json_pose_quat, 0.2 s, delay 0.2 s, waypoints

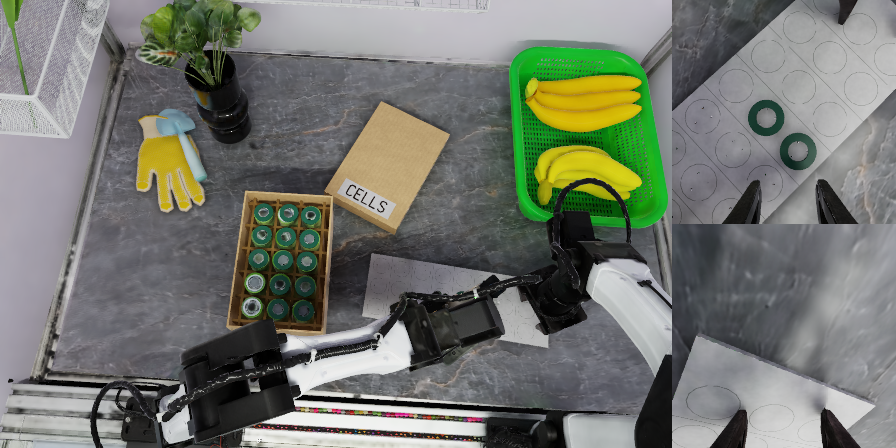R 217 -297 18, -9 0 -100, -91 -41 8, 49. L 188 -142 46, 30 -38 -87, -78 -63 1, 37. Camera 43 53 901, 34 2 -94, 6 -100 0
{"right": {"position": [0.217, -0.297, 0.018], "rotation": [0.024, 0.837, -0.544, -0.041], "gripper": 0.049}, "left": {"position": [0.188, -0.142, 0.046], "rotation": [0.112, 0.874, -0.415, 0.226], "gripper": 0.037}}

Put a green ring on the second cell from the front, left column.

{"right": {"position": [0.213, -0.297, 0.017], "rotation": [0.028, 0.836, -0.545, -0.048], "gripper": 0.050}, "left": {"position": [0.191, -0.163, 0.034], "rotation": [0.120, 0.871, -0.413, 0.239], "gripper": 0.038}}
